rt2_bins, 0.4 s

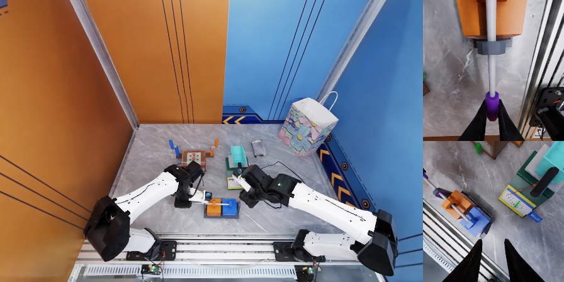R 188 -84 155, 31 28 -91, 67 -74 0, 36. L 176 172 95, 0 0 -100, -100 4 0, 16. Camera -124 54 879, 64 1 -76, 1 -100 0

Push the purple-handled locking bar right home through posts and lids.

0 128 128 128 128 128 128 156 127 115 128 128 128 127 255
